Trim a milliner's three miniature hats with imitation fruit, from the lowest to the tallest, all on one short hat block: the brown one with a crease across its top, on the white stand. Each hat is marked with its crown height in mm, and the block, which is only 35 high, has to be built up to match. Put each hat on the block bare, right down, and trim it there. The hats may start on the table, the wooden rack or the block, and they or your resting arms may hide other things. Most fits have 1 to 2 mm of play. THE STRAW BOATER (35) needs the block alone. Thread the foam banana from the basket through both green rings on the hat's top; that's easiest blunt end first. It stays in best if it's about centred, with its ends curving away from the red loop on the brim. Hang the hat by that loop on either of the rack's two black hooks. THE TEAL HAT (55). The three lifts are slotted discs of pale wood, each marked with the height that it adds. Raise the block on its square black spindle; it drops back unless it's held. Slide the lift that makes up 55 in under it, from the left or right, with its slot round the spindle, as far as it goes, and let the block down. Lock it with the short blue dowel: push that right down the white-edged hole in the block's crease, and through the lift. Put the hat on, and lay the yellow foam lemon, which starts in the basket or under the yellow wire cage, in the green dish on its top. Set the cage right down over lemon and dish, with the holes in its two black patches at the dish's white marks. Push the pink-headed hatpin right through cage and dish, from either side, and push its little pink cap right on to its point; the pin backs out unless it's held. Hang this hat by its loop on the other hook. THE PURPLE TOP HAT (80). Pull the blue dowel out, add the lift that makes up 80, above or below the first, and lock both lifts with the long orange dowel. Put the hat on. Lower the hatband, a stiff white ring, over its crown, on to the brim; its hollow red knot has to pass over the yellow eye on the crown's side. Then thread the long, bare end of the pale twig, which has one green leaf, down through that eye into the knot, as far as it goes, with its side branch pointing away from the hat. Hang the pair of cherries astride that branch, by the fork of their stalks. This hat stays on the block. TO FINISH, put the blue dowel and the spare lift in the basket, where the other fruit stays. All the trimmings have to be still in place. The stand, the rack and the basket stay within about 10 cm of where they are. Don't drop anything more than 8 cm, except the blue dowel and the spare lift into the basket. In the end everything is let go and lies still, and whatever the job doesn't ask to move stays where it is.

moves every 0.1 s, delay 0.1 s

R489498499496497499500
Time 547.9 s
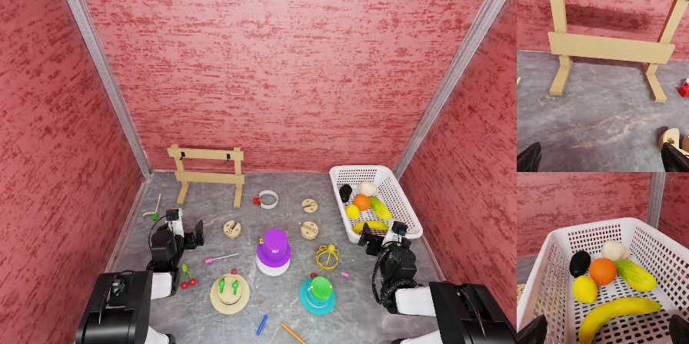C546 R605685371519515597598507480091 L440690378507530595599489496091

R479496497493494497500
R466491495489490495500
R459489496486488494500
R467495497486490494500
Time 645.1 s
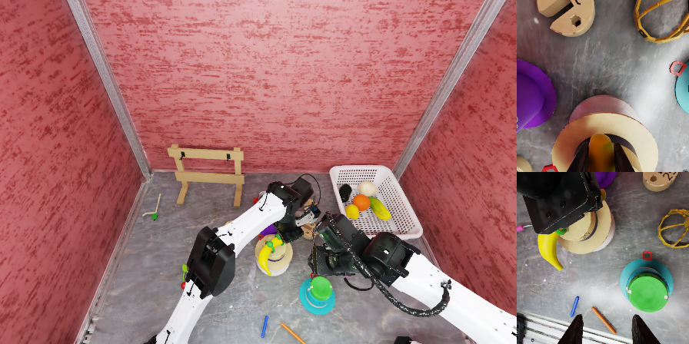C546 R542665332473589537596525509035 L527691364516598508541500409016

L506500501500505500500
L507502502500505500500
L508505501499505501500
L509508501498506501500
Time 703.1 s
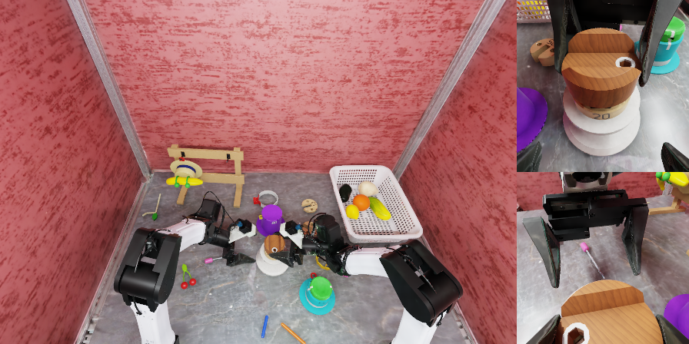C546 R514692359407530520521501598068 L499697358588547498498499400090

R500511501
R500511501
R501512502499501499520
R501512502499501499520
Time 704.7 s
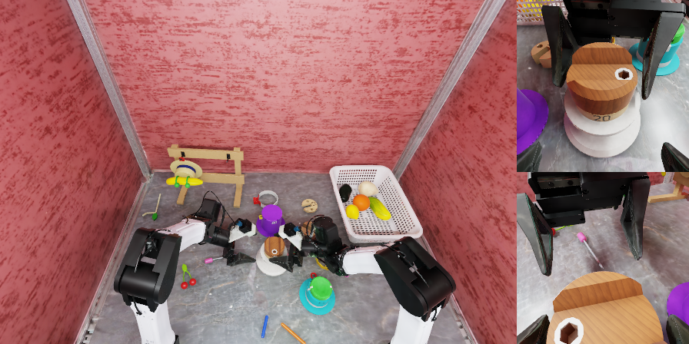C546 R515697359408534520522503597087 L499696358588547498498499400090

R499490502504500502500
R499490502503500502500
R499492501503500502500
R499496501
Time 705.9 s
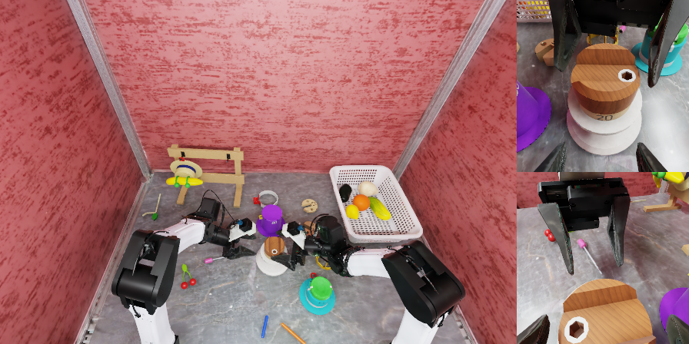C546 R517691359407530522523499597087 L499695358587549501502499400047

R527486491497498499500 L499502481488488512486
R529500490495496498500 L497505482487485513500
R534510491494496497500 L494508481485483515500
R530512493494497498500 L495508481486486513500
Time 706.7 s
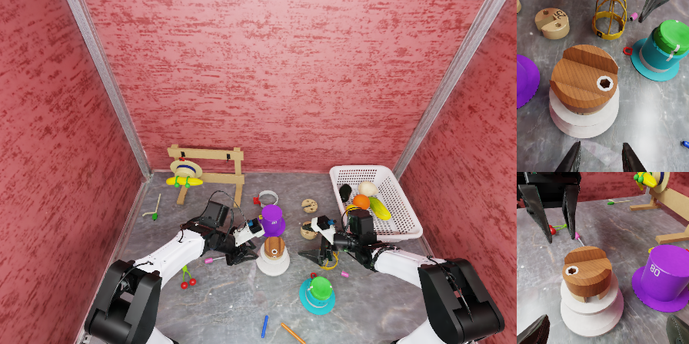C546 R539686360408532524526499597087 L500689350573567510526486404029

R539502495499495501500 L493503477485482517500
R523499493499494501500 L493501476484480519500
R509500492498494502500 L492498478484478520500
R499502490497494502500 L491496479485477520500
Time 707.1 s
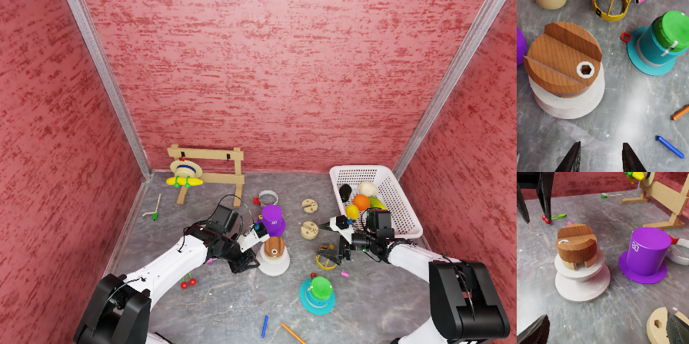C546 R552686361409532526526498596087 L501688342561578510541479411029

R497502493496495502500 L489497479485477521500
R498501495497497502500 L488499477485476521500
R498500497497497502500 L488500477485476522500
R498501498497498502500 L490505476485477522500
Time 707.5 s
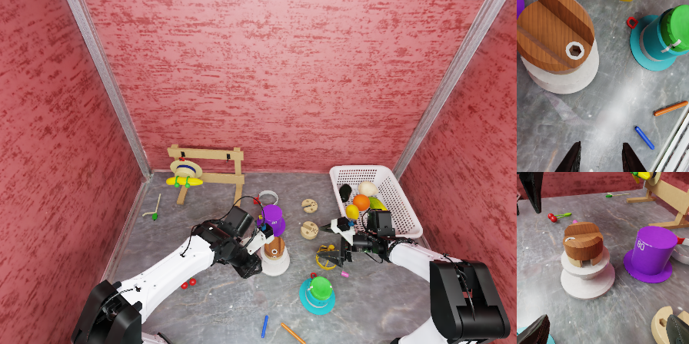C546 R552686359408532523524498597087 L501685336546589509560477424029

R499501499498499502500 L492509476484477522500
L495518475484477523500
L497523473484476524500
L501527473485476523500
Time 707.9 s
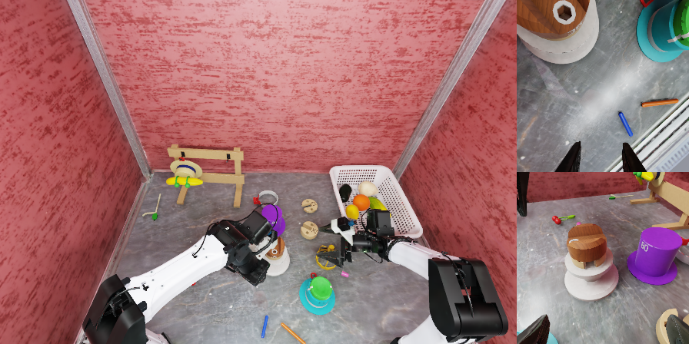C546 R552686359407531521522500598087 L503685328529596503577479439029

L503528475486477522500
L499522483490482518500
L499520486492484516500
L499517487494486515500
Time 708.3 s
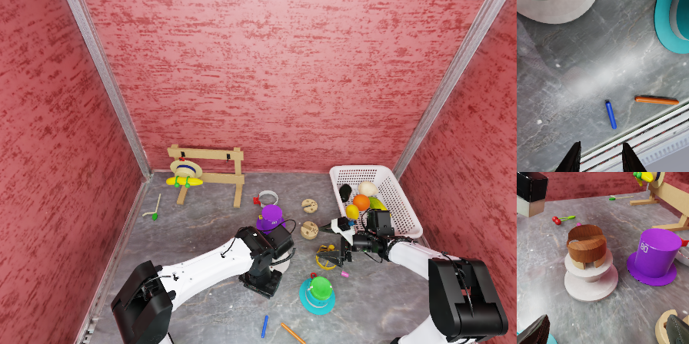C546 R552686359407531521522500598087 L506692320513599492589485456029

R500502499 L501517487494488514500
R500503499 L499517487495490513500
R500502499 L495514491496492511500
L495512493497493510500
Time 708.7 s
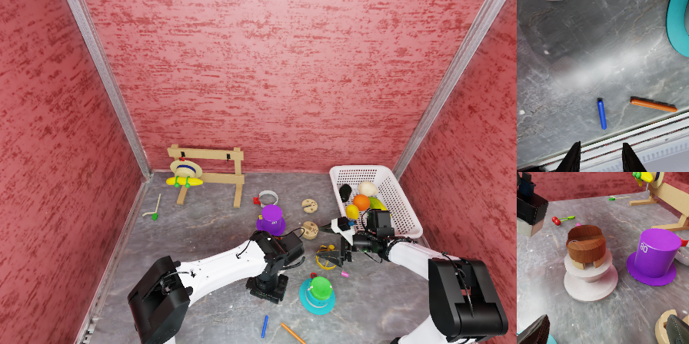C546 R552686359407531521522500597087 L509696317506599488594490466029

L496511494497494510500
L497511493497495510500
L496512491496496510500
L495512491496496510500
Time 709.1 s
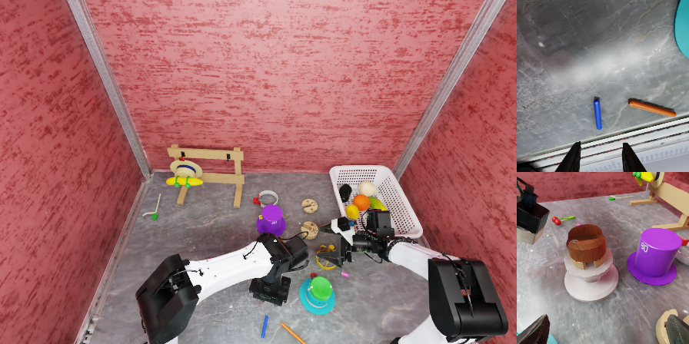C546 R552686359407531521522500597087 L511697315503599486596493472029

L495511491496496509500
L494509493497497508500
L493507495498498507500
L492506496498499507500
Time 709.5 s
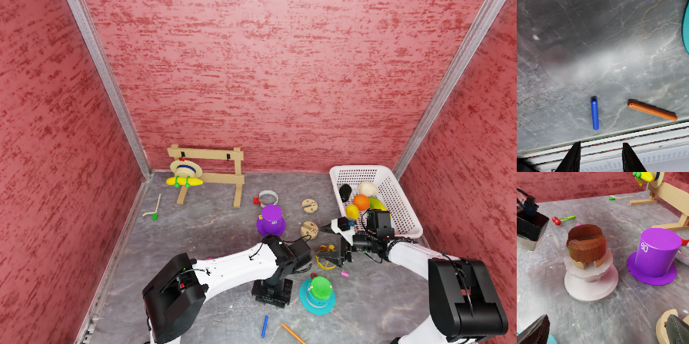C546 R552686359407531521522500597087 L511699314501599484597495475029

L492506496498500507500
L492506496498500507500
L492506496498500506500
L492505496499500505500
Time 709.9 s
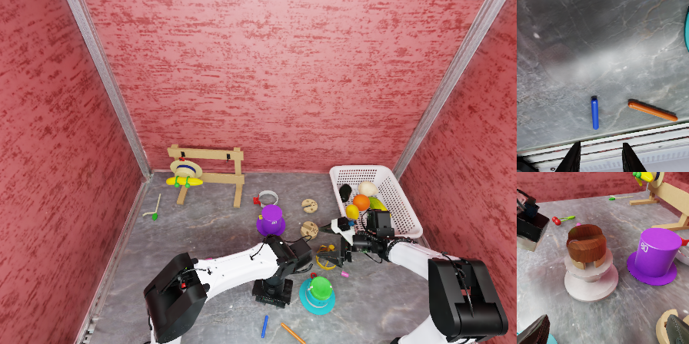C546 R552686359407531521522500597087 L511700314498599483597497476029

L494503497499500504500
L496502498
L497502500
L498501501
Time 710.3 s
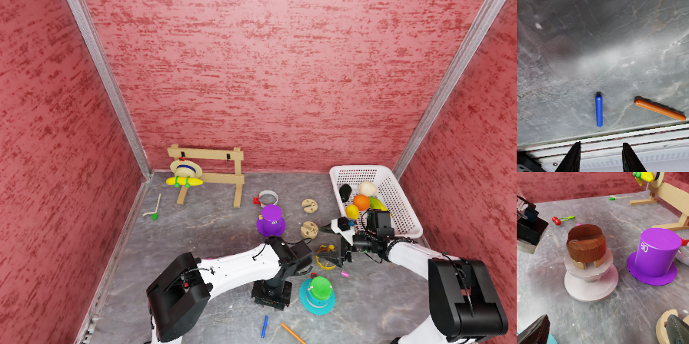C546 R552686359407531521522500597087 L510700313496598482597500476029

hold
hold
hold
hold
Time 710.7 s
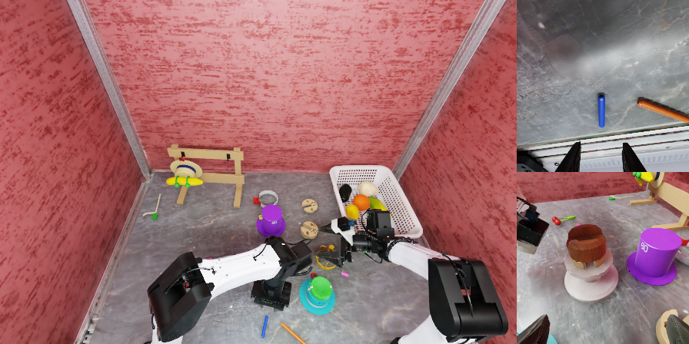C546 R552686359407531521522500597087 L509700313495598482597501476029

L500513498
L499524496
L498526495
L499527495
L503525498
